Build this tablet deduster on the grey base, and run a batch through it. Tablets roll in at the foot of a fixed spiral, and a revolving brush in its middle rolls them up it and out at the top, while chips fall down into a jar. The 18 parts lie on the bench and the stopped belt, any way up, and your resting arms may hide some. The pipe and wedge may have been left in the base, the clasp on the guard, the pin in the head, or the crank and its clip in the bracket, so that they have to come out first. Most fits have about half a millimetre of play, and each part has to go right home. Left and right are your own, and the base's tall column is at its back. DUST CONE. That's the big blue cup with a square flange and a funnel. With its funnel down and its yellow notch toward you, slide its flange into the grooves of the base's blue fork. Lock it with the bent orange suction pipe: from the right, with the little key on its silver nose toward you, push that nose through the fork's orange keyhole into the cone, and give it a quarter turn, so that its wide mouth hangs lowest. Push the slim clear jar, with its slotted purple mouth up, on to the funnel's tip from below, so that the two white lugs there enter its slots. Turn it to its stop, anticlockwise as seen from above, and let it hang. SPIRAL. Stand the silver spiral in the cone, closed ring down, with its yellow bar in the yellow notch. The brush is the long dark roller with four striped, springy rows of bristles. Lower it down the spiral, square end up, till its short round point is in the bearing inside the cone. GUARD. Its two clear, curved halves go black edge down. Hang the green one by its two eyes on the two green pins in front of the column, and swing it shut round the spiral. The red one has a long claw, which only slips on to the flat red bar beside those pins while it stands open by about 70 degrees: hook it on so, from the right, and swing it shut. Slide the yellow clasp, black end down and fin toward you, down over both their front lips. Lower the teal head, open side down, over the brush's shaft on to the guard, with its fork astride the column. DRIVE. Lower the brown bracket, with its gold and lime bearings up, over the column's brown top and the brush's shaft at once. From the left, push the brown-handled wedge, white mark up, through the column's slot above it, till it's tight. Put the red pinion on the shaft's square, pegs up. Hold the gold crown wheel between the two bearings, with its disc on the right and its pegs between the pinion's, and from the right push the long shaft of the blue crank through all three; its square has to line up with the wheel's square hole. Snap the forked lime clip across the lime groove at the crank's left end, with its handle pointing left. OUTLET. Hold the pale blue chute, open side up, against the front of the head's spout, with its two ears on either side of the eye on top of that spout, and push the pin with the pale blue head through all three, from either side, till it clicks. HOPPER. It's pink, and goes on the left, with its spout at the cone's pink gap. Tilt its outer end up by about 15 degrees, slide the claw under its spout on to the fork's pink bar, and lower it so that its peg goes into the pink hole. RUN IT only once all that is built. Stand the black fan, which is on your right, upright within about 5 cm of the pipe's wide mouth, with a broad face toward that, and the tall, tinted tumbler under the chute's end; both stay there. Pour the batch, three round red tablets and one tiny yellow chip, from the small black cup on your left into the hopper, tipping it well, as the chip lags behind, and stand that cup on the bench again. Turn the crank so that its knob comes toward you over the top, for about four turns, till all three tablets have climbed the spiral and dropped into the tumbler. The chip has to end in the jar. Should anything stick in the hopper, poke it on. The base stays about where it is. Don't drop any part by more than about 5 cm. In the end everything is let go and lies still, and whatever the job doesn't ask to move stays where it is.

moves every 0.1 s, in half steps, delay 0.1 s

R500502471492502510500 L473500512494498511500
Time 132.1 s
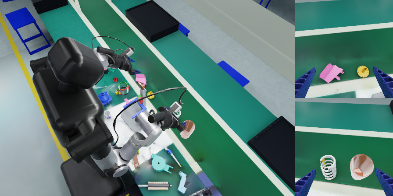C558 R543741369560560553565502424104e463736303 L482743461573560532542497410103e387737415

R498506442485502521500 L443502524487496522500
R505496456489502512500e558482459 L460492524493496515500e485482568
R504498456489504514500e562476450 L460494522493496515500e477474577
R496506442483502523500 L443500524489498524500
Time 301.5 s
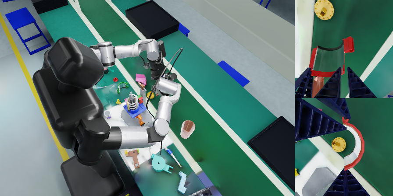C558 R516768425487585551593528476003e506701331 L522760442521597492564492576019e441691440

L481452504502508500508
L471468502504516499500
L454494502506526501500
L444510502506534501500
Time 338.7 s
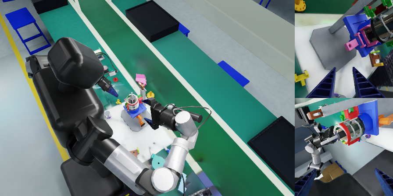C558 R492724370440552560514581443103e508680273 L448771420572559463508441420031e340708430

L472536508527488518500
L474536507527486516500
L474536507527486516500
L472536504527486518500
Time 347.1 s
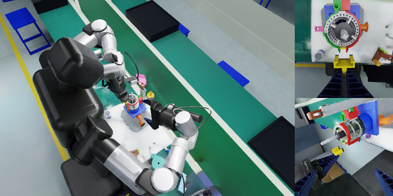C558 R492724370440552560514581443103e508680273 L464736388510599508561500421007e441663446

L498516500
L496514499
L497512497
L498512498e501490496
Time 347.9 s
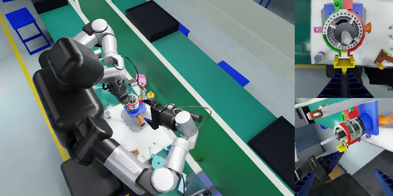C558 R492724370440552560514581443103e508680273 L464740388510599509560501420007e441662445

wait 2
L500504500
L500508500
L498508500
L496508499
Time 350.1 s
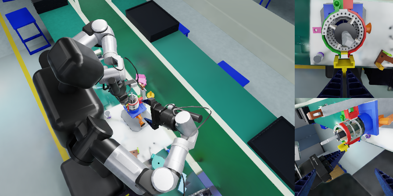C558 R492724370440552560514581443103e508680273 L464742388511599508561500420007e441663445

L498504500
L498504498
L498506498
L498506500
L498506500
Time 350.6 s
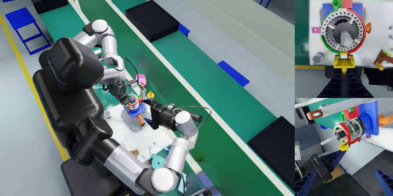C558 R492724370440552560514581443103e508680273 L464743388511599508561500420007e441663445

L498504500
L498508500
L498510500
L498512500
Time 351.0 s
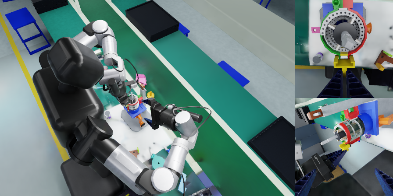C558 R492724370440552560514581443103e508680273 L464744388511599508561500420008e441664445

L500512500
L500514500
L498510498
L498510500
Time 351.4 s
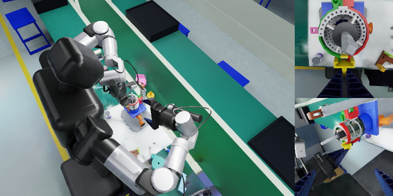C558 R492724370440552560514581443103e508680273 L464746388511599508560500420008e441665445

L500512500
L500512500
L500510498
L500510498
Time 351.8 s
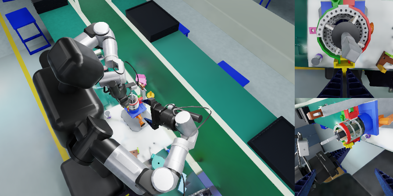C558 R492724370440552560514581443103e508680273 L464748388511599508560500420008e441667445

L498512500
L498512500
L498508500
L500508500
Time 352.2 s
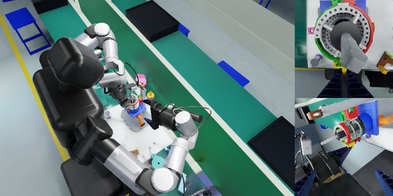C558 R492724370440552560514581443103e508680273 L464750388511599508560500420008e442668445

L500512498
L500510498
L498508500
L498508500
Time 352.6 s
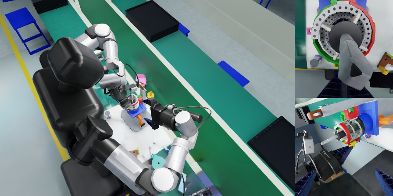C558 R492724370440552560514581443103e508680273 L464751388511599508561500420008e442669445

L500508500
L500508498
L500506498
L498506500
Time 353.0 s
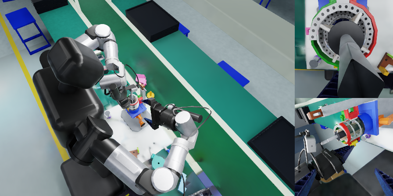C558 R492724370440552560514581443103e508680273 L464753388511599508560500420008e442669445

L498504500
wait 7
L500504500500500500514
L500504500500500500512
L498502500500500502509
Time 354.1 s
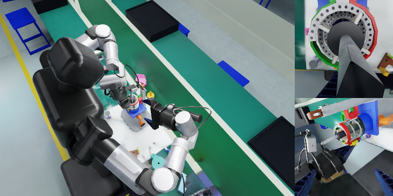C558 R492724370440552560514581443103e508680273 L464753388511599508561500420018e442670445

hold
hold
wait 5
R517520487490508500500 L498484498
R533542472478516499500 L497470497
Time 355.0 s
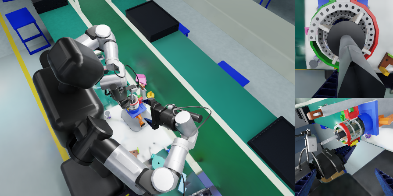C558 R493725369441554560512580441103e508679273 L463752387509599507561500420018e442669445

R527534477482514500500 L500474500
R527534477482512500500 L498466500500500498518
R537546469474516498500 L494450499500500498518
R527532477482512498500 L500460500500500498510
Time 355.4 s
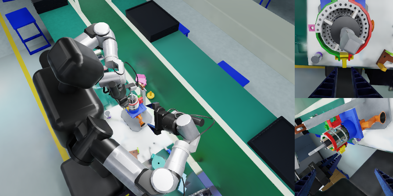C558 R499734364448564556505569428103e507677271 L463745386510599507560500420034e441666445

R527530477484512499500 L506466501494494499500
R535544469476518499500 L508458502489486502500
R527532477482512498500 L510468502492490500500
R527530479482512498500 L516472503488484499500
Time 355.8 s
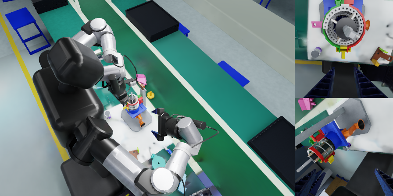C558 R505740359453571552499559419103e507676271 L464738386509600503565496424035e438662448

R537542471476516499500 L518468504481476504500
R526532477484512500500 L517476506487482501500
R524532476484512500500 L518476504485482501500
R530546468476516499500 L518470504479476504500
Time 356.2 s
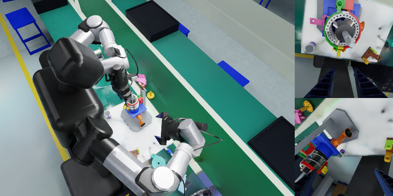C558 R511749353459579545489545411103e508676272 L467731387507599490576488436035e433661453

R520534476482512498500 L517476506485482501500
R514534474484510499500 L515478505487482501500
R518546463478514497500 L517472506483476504500e477512520
R515538468482512498500 L517478508485480503500e480514516
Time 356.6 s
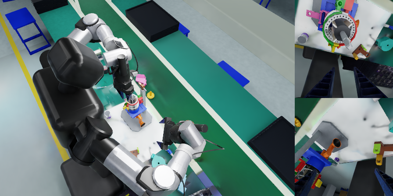C558 R515757347463585537481532407103e508676272 L470726388507598480585483449035e429662456

R511538468484512497500 L512482509485482503500
R511548459479516495500 L514478511483478502500
R505544460480512498500e493512492 L514482511487480501500
R502542462482512498500e493514492 L512484513487480501500
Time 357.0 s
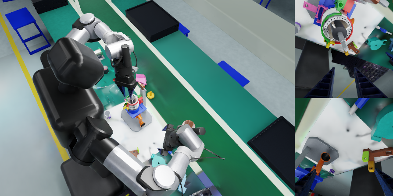C558 R517766339469591528473520406103e507677271 L472723389509595471591480463035e423664460

R503548460482514496500 L513484517483478502500
R500544461484512497500 L512486519485480503500
R502542455484510499500 L510488519487480503500
R506546446484510497500 L510488521485478503500
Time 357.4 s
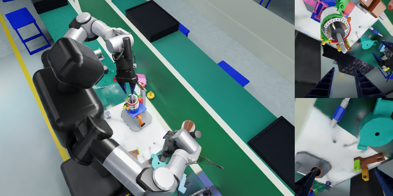C558 R518775331473594520465510407103e506679270 L475720392512592462595479479035e418665463

R505544448484510497500 L509490523487478503500
R504540446486510499500 L509494526487478503500
R506542444488508497500 L509494526485478503500
R504542444490508498500 L506496528487478503500
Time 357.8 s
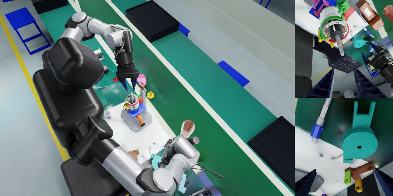C558 R518784320476596513460502409103e505681269 L476718397516588455598480496035e410666466

R497550465494506499500 L507496534487476503500
R492564480 L508498541483472502500
R487548493498500502500 L506500530489480504500
R495518495 L505502534489478504500e468514507
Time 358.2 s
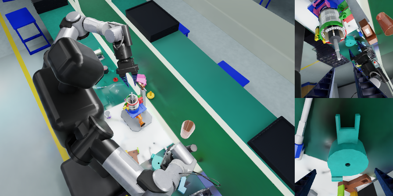C558 R517794316476596511458500409103e504684269 L478718403522584450598482512035e403667468

R504502499 L507500542483472504500e455514509
L505502550480466506500
L507500551483466504500
L507500551483466504500
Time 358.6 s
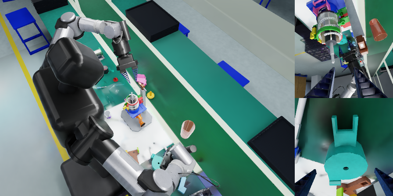C558 R517794316476597511458500409103e504686270 L479717413532577445592489538035e393669469

L507502551480468506500
L508504549480468506500
L507504544485470505500
L504502529489480502500
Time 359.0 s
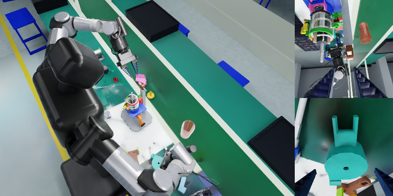C558 R517794316476597511458500409103e504686270 L481718421541571443583497556035e387669469

L507510508496492501500
L509516496
L508516492498498502500
L508512493
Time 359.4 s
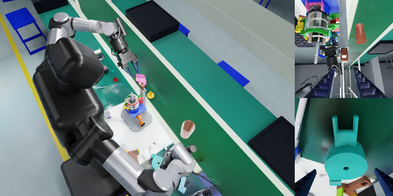C558 R517794316476597511458500409103e504686270 L483719421543570443581499559035e386670469

L505512495
L503510495
L505510495500498500500
L505510495
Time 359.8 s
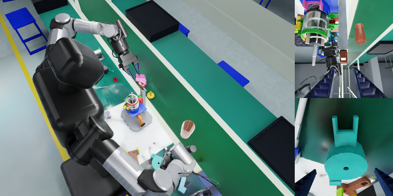C558 R517794316476597511458500409103e504686270 L484722420544569443580499560035e387671469

L502510492
L501508496
L498504498
hold
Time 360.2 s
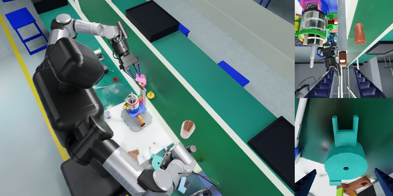C558 R517794316476597511458500409103e504686270 L484722420544569443580499560035e388672469

hold
L504514491500498502500
L510524482
L509522477
L508516483
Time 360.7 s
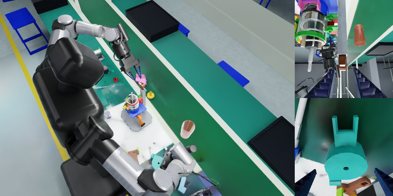C558 R517794316476597511458500409103e504686270 L486726417544570443579500561035e389674469

L507514485
L505512487
L502510490
L504508491
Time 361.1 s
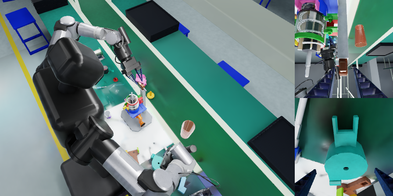C558 R517794316476597511458500409103e504686270 L488729415544570443579500561035e391675469

L504508491
L504508491
L502508492
L501504496500500500465
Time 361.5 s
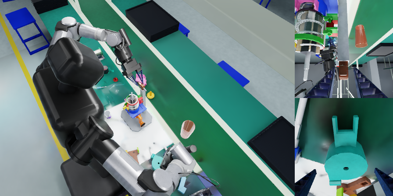C558 R517794316476597511458500409103e504686270 L488730414544570443579500561035e392676469

L498500498500500500465
L498500498500500500478
L500500500500500500489
L500500500500500500489
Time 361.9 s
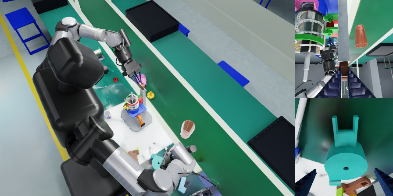C558 R517794316476597511458500409103e504686270 L488730414544570443579500561011e391677469

L500500500500500500489
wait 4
L498498500495500497490
L498498502488502491490
L498496502484502490490
L500496502484502490490
L500492500484502488490
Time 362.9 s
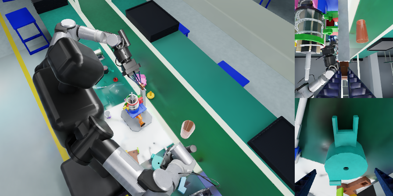C558 R517794316476597511458500409103e504686270 L488730414548560435580500559012e388682468

L500492498484502488490
L500490498484502488490
L498490498484504490490
L498490498482504490490
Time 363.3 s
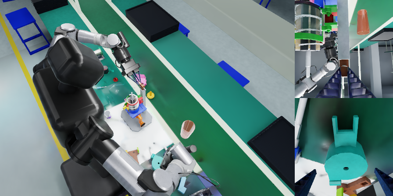C558 R517794316476597511458500409103e504686270 L488729414551550430581500558012e386687467

L499490496482504488490
L499492496484504488490
L499492496484504488490
L496492499489502494490
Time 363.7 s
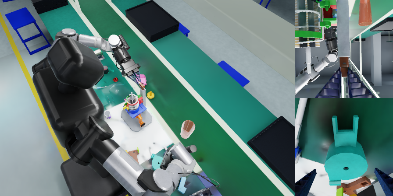C558 R517794316476597511458500409103e504686270 L488729414553538424582499557012e385693465

L493492503
L493492505
L490492506
L490494508
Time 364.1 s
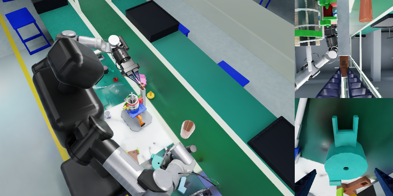C558 R517794316476597511458500409103e504686270 L487728415553536423582499557012e385694465

L490494506
L490496506
L490496506
L490496506
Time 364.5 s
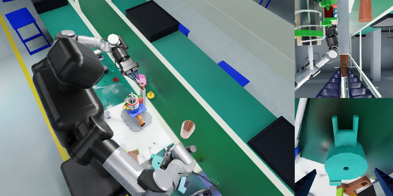C558 R517794316476597511458500409103e504686270 L486728417553536423582499557011e383694465

L490496506
L488496508
L488496508
L491498504
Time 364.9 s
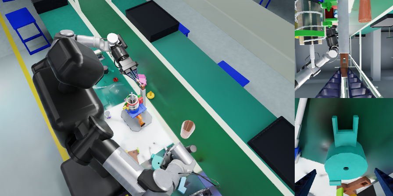C558 R517794316476597511458500409103e504686270 L484728419554536423582499557011e382693465

L491498502
L491498504
L489498506
L491498504
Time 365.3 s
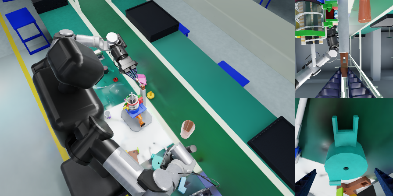C558 R517794316476597511458500409103e504686270 L483728420554536423582499557011e382693465

L491498504
L489498506
L488498508
L491500502
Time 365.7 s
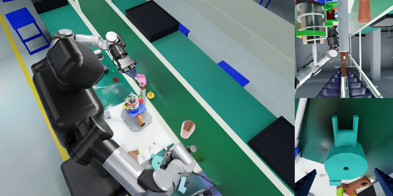C558 R517794316476597511458500409103e504686270 L482727422553536423583499556011e381692465

L493500505
L494500509
L493500513
L494498509
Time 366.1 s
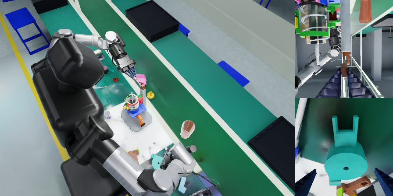C558 R517794316476597511458500409103e504686270 L480728423553536423583500556011e380692465

L499498506
hold
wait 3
R494516501
R491528504
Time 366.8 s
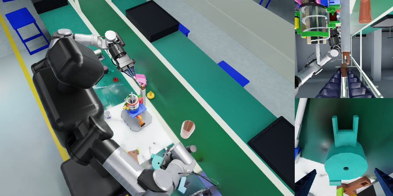C558 R517796317476597511458500409103e504687270 L480728423553536423583500556011e380692465

R487530501
R492524500
R492520498
R494516499
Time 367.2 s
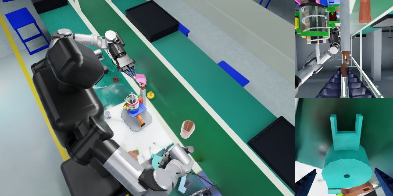C558 R516800317476597511458500409103e504689271 L480727424553536423583500556011e380692465

R496512499
R496512499
R496512499
R494512499
